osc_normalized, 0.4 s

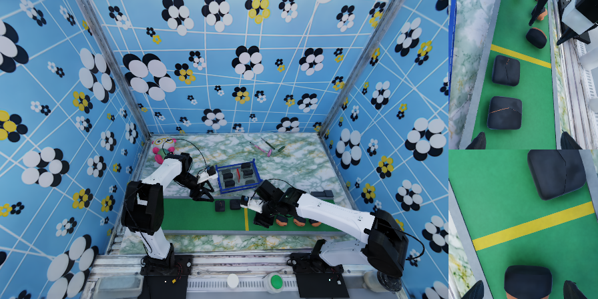R 172 -78 92, 12 32 -94, 94 -34 0, 68. L 247 125 141, -27 -76 -59, -89 -3 45, 65. Camera -112 64 893, 63 0 -77, -1 -100 -1

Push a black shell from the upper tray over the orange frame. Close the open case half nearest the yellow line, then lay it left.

[0.338, 0.067, 0.064, -0.004, 0.081, 0.061, 0.19, -0.165, -0.213, 0.016, 0.066, -0.106, -0.102, -0.42]
